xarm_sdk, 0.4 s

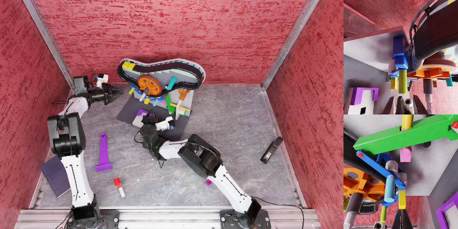R 472 91 113, 100 -1 -2, -2 -2 -100, 0. L 550 241 170, 39 -90 -20, -8 -25 97, 24. Camera -132 21 962, 57 -3 -82, -1 -100 3
right.set_servo_cartesian([472.5, 90.8, 113.2, -91.3, -1.4, -90.6])
right.set_gripper_position(0)
left.set_servo_cartesian([549.5, 241.2, 170.1, 101.4, -9.9, 21.6])
left.set_gripper_position(219)

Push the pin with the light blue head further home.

right.set_servo_cartesian([473.0, 89.3, 128.5, -90.2, -0.3, -90.6])
left.set_servo_cartesian([549.8, 240.4, 167.9, 101.5, -9.6, 21.4])
left.set_gripper_position(227)
